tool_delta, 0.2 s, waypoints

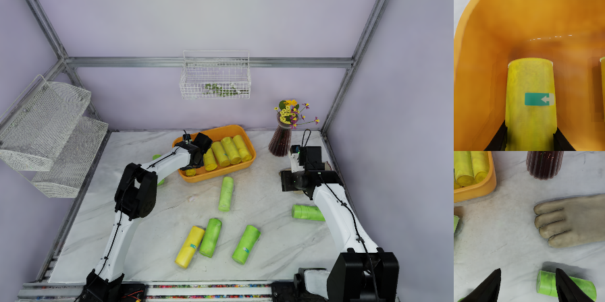R 233 715 452, -4 83 55, 100 0 9, 58. L -175 851 628, -30 82 49, 94 15 32, 36. Camera 883, 0 77 63, 100 0 0

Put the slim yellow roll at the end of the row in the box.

R500501500500501499499 L501503498500500500514
